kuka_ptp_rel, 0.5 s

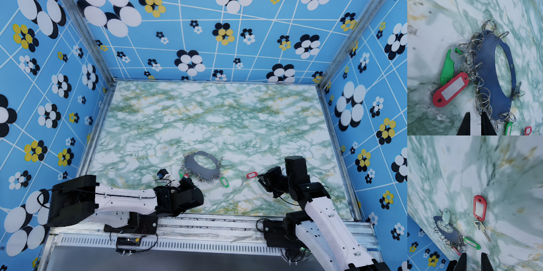R joints 13 42 21 -36 -24 78, 182 -196 70, 40 50 -77, -72 -34 -60, 14. L joints -75 73 25 -14 -41 -115, 165 94 49, 71 -18 -68, 48 -58 66, 11. Camera -115 12 918, 50 3 -87, 5 -100 -1

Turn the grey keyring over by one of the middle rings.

R: PTP_REL {A1 0.88, A2 1.12, A3 -1.81, A4 3.30, A5 0.45, A6 0.78}
R: GRIP(12.3)
L: PTP_REL {A1 0.20, A2 -0.51, A3 -0.51, A4 0.68, A5 0.31, A6 0.68}
L: GRIP(10.1)
